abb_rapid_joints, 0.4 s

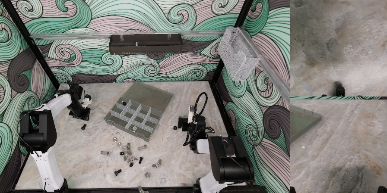R joints 1 90 23 40 1 0, 387 -309 76, 90 -2 -44, -2 -100 1, 93. L joints 0 118 89 -55 1 14, 415 291 51, 12 -3 -99, -27 -96 -1, 35. Camera -131 -66 881, 65 0 -76, -2 -100 -2
T_ROB_R: MoveAbsJ [0.7,89.7,22.8,39.7,0.8,-0.1], vmax, fine, tool0;
T_ROB_R: g_MoveTo 92.6;
T_ROB_L: MoveAbsJ [-0.3,117.6,89.2,-55.1,1.0,14.4], vmax, fine, tool0;
T_ROB_L: g_MoveTo 35.5;

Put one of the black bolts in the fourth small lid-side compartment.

T_ROB_L: MoveAbsJ [0.1,115.2,87.1,-56.8,-0.1,15.2], vmax, fine, tool0;
T_ROB_L: g_MoveTo 35.9;
